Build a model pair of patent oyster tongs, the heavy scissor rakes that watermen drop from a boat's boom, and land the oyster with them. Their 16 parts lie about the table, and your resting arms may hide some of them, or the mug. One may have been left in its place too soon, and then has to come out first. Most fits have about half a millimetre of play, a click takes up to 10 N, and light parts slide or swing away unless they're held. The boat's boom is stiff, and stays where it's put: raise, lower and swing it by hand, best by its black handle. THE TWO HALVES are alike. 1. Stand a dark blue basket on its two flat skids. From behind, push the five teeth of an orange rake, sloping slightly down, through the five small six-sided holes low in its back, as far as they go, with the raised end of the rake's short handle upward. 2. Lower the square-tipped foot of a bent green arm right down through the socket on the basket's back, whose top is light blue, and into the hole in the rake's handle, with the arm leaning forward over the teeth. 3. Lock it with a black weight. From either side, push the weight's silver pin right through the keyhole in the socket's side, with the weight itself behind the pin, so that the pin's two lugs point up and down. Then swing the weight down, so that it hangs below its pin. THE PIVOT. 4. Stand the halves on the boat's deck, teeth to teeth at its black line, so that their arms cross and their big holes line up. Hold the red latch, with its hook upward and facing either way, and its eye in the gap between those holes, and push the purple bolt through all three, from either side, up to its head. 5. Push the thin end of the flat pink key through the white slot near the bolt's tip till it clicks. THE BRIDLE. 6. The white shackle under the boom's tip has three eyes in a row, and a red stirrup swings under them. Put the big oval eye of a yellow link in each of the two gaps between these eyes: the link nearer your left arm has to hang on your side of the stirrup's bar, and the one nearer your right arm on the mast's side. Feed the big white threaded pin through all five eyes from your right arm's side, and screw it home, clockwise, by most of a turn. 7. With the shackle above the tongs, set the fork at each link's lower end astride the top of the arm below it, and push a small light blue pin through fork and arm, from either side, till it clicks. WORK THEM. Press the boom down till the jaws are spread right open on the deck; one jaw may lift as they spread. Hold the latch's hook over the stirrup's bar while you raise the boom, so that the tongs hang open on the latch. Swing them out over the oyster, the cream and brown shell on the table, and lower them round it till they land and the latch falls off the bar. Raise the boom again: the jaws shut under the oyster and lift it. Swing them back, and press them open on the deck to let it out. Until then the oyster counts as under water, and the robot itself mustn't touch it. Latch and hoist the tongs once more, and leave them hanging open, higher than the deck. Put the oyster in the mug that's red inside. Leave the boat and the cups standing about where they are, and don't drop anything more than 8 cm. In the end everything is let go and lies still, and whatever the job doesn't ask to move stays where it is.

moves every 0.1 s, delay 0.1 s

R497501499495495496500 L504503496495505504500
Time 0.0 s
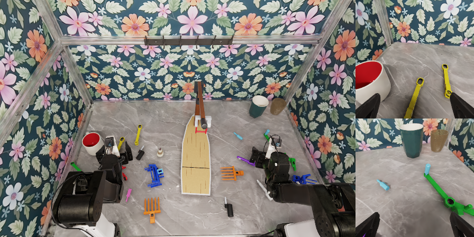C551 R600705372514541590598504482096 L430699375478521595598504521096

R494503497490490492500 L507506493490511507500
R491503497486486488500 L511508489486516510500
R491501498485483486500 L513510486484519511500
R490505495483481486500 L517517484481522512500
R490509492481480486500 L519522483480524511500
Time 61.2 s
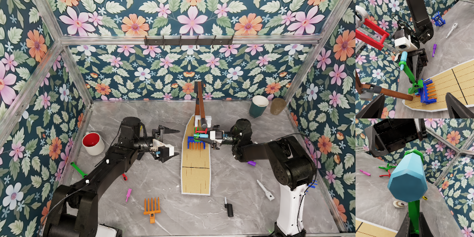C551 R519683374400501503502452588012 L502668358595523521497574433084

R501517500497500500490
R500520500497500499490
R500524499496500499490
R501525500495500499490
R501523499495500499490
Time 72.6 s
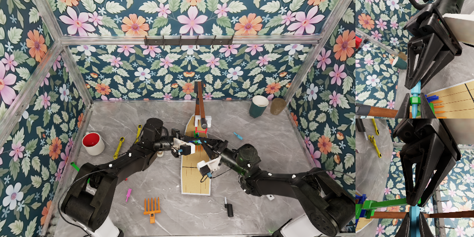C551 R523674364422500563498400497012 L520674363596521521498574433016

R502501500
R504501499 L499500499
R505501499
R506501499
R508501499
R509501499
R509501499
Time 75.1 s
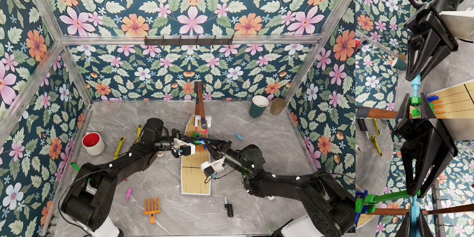C551 R527674364422500563498400497012 L521674362596521520497574433016

R504500500
R507500500 L501500499
R509500499
R509500498
R508499497 L501500498
R505495495501497501490 L501500498
R502493494502496502490 L501500498
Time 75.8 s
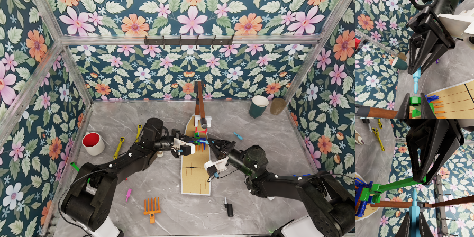C551 R532676365425502566496400499012 L521674363596521520498574433016

R499493493502495502490 L501500499
R496492493502495502490 L501500498
R495490493502495502490 L501500498
R494489493503495502490
R494489493503495502490
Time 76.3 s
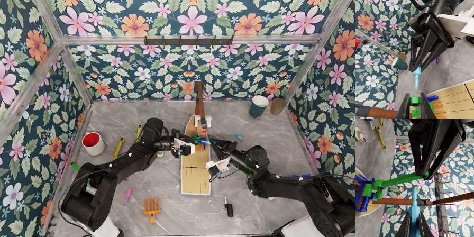C551 R533676365425502566496400499012 L521674363596521520498574433016

R495491494502496502490
R496493496502497501490
R498495498
R499497499
R499498500
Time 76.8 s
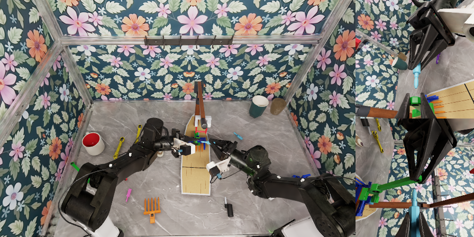C551 R532674364423500563498400497012 L521674363596521520498574433016

R500498501
R500499502
hold
hold
R500499501
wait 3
L500500500501499500514
L500500500501499500514
L500500501500499500511
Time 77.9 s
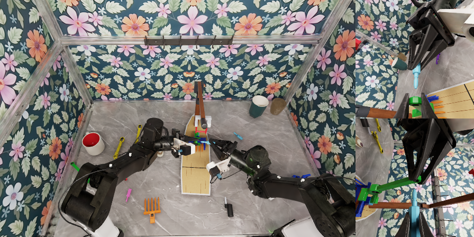C551 R532674364423500563498400497012 L521674362596521520498574433023

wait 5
R511508506492503501490 L487497499
R523516512485506502490 L474494496
R532524516478508504490 L471494493
R537530517473509505490 L474494492
R535533514471509507490 L487502489496502501500
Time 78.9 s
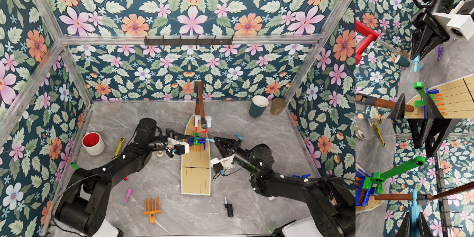C551 R539677368428505569500400506012 L514671362595520523501574433028

R533534511470508508490 L493509487491502502500
R533533509470509509490 L496514485484500503500
R533532508470509510490 L497516483478498503500
R534532507470510511490 L498517481474496504500
R534532506471510512490 L498519481472494505500
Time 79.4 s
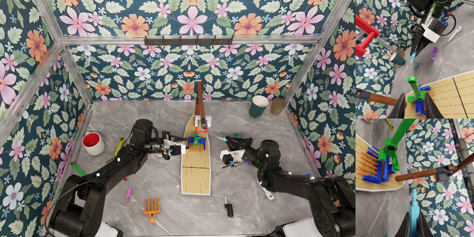C551 R553686375437521575511407535012 L511672359595524521500566425028

R533532505471510513490 L498521481471492506500
R532534504471510513490 L497523480470491506500
R532537503470511514490 L496525480470490507500
R532539501470511515490 L495525480470490507500
R532539499470512516490 L495524480470489508500
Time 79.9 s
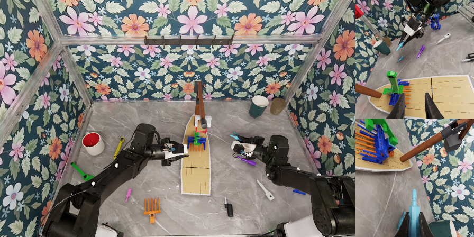C551 R568693380447533578529421554012 L511677352591535520505540408028

R531537499471512516490 L494524479470488508500
R530536498472512517490 L494524478471488509500
R530535497472513518490 L492525478471487510500
R530536496473513519490 L491525478472487510500
R529535495473513519490 L490526477472486511500
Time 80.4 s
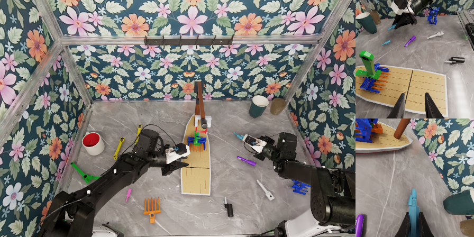C551 R583701383455546577551443564012 L510683345586548518516509402028

R528534494474513520490 L489526476473485512500
R528533493474514520490 L489525476474484512500
R527532492475514521490 L487525476475483513500
R526532491475515521490 L486525476476483513500
R525532491476515522490 L485525476477482514500
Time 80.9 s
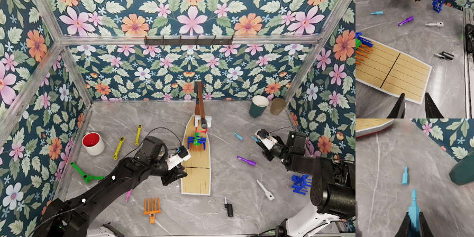C551 R597709385461555574572468562012 L507690337576563516533484407028

R524532490476515522490 L484526475478481515500
R517535489480511519490 L482525475479480516506
R509537488484508516490 L480525475480479516506
R499535488488504513490 L478525476482478516511
R495530489491502510490 L477525475483477517508
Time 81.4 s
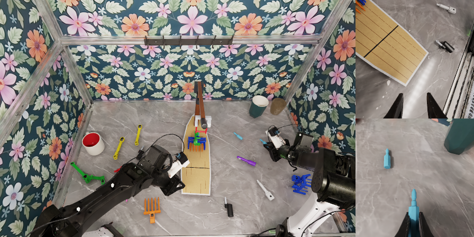C551 R608718386464562569585491552012 L504696327563577514554469422035

R495519491495500508490 L476524476485476518505
R495513492496500507490 L475523476486476518500
R495512491496500506490 L472523477489474518500
R495513490495500506490 L470523477491474519500
R495513490495500506490 L469522478493473519500
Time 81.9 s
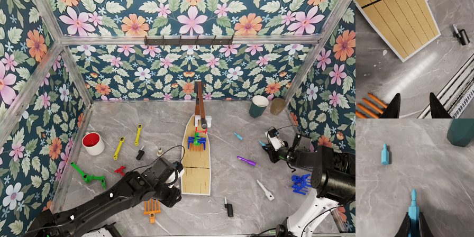C551 R608720386463563569586494551012 L498703317545588514577469443041

R495514489495500506490 L468521480496472519500
R495513490495500506490 L466520481499471518500
R496509492496500504490 L464519482502470518500
R497504496498499502490 L463517484505469517500
R498501497 L462516486508469517500
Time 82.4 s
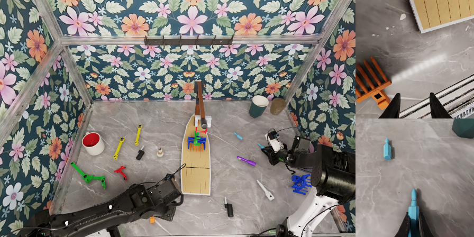C551 R607723384460563566586500551012 L491709307525595520593482469041

R499501498 L468511493507476513500
R500501498 L468509496510478511500
L470507498511480510500
L471507495512482510500
L474505499510485509500
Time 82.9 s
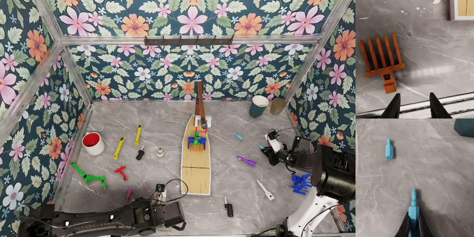C551 R606724383459563566586501552012 L485713301511595531599492491041

L475504502510486509500
L476504503509488509500
L476504501510490509500
L476504501510491509500
L475503501510491509500
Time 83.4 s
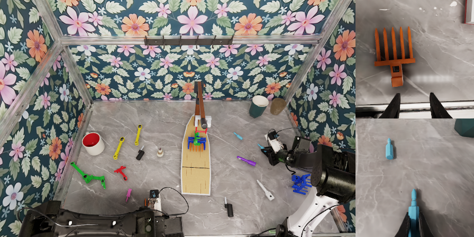C551 R606724383459563566585501552012 L482714299505592538600493504041

L475503502510491509500
L478502504509493509500
L480501506508496509500
L482500508506497509500
L483499507506499509500
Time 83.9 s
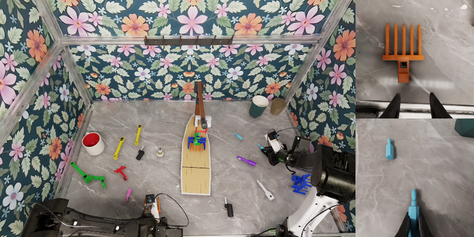C551 R606724383459563566585501552012 L480715297501590543599493512041

L483499507505500509500
L483499507505500509500
L485500505504501508500
L489500504503501506500
L493500502502501504500
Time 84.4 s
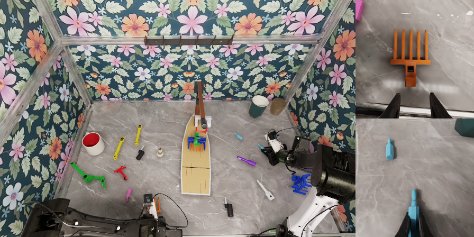C551 R606724383459563566585501552012 L477715299496589546599498513041

L498499501
hold
hold
hold
L502500499
L502500499
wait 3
R500500500500501500514
R500500500500501500512
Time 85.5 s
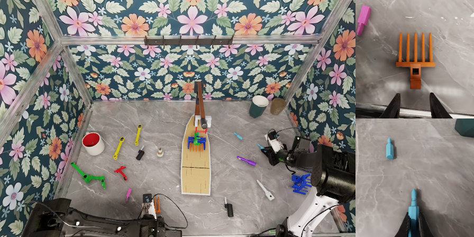C551 R606724383459563566585501552013 L475715299493588548599501512041

R500500500500501500510
hold
hold
hold
hold
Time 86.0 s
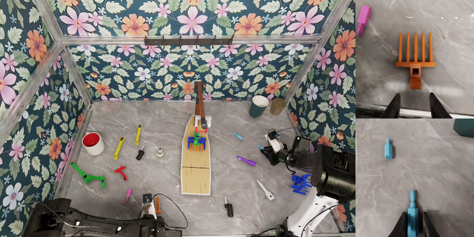C551 R607724383460564566586501552023 L475715299493588548599501512041

hold
R502492495
R505484490
R507476486
R510469487
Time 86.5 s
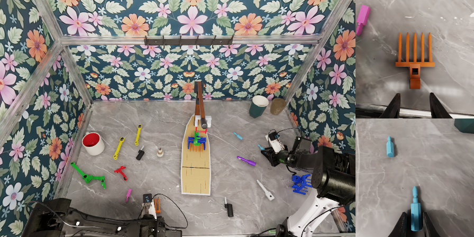C551 R607723381460565565586503550023 L476715299494588548599501512041

R506475493503498500500
R500485497503496500500
R497492500503496501500
R497492503503496501500
R498491504504496501500
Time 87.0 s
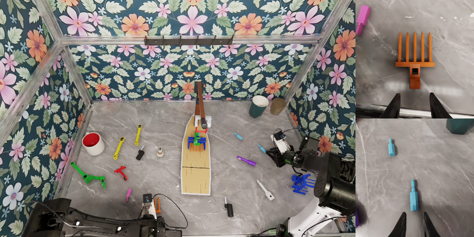C551 R610718377462566564587503549023 L476715299494588548599501512041

R498491505505496501500
R499490506505497500500
R500491507504498500500
R501492506504499500500
R501494505503499500500
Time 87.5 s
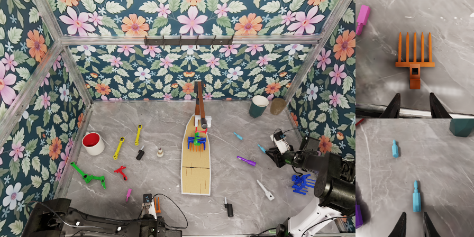C551 R609717377460565564586503551023 L476715299494588548599501512041

R501497503
R501499502
R501499501
hold
hold
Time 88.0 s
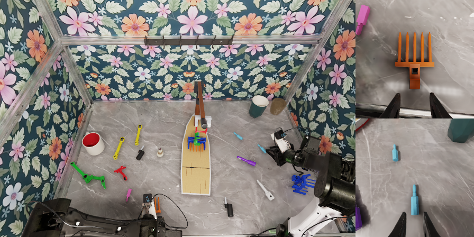C551 R609715379459563565585502552023 L476715299494588548599501512041

hold
R510500494493505500500
R520499487487510500500
R527498481481514500500
R528499475476516500500
R525503470473517501500
R523506466471517502500
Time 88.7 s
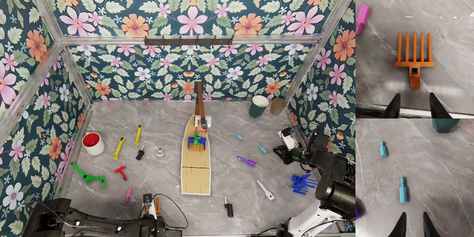C551 R616712377465569563590505544023 L476715299494588548599501512041

R521506462469518502500
R520504460469518502500
R518502459469518501500
R516501457468517501500
R514500455468517500540
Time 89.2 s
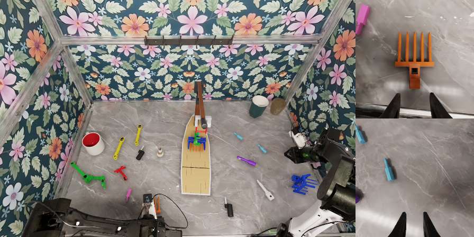C551 R627710368477586546597515521023 L476715299494588548599501512041

R513500455467517500540
R510501452466517500538
R509501451466517500518
R507501449465516500510
R506499448464516499500
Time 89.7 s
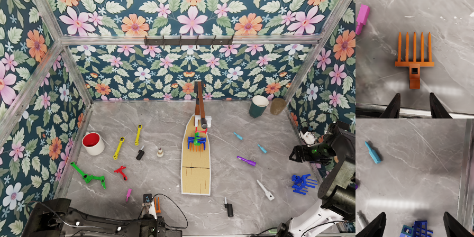C551 R634704359486596525599514499079 L476715299494588548599501512041

R505496448464515499500
R503493447464514498500
R501490447463513497500
R499488446463513497500
R497493456470509498500
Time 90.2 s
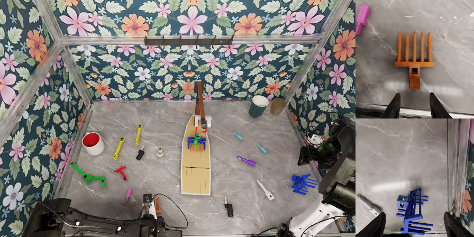C551 R638699347492600496598507479079 L476715299494588548599501512041

R495498465477506500500
R494502473483503501500
R495503480487501501500
R496503484488501501500
R496503485489500501500
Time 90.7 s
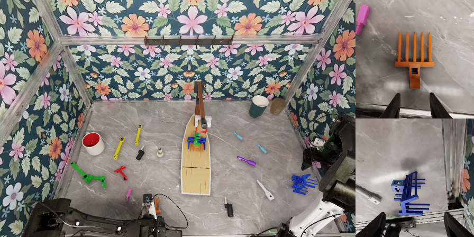C551 R638697341492598484596503472079 L476715299494588548599501512041

R496503488491500501500
R497501492494500500500
R497500496
R498500498
hold
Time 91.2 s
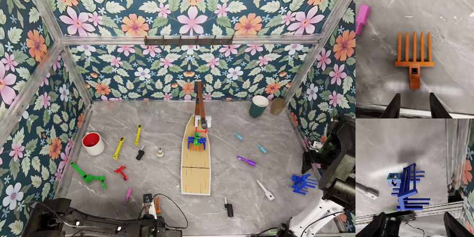C551 R637698337492596474596500471079 L476715299494588548599501512041

hold
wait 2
R500508499 L499507503
R499515498 L499512505
R499517498 L498515505501500500500
R501516500 L496517505
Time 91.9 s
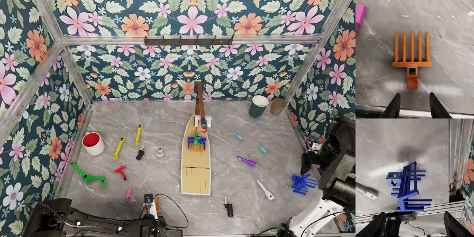C551 R636700336491596473596501471079 L476716299495588548599500511041

R502514502 L496515505
R502513502 L497513506502499500500
R502511502 L497511506
R503510503 L497511506
R503510502 L496510507
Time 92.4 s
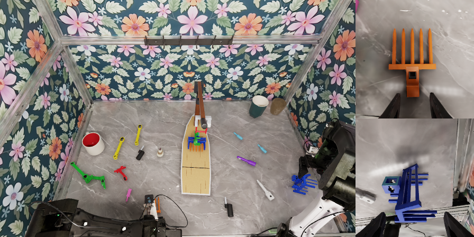C551 R636705335491596472596501471079 L476720300495588547599500511041

R502511501 L495511507
R502508501 L495508506
R503505502 L496506505
R503503502 L496504504
R502502502 L495503504
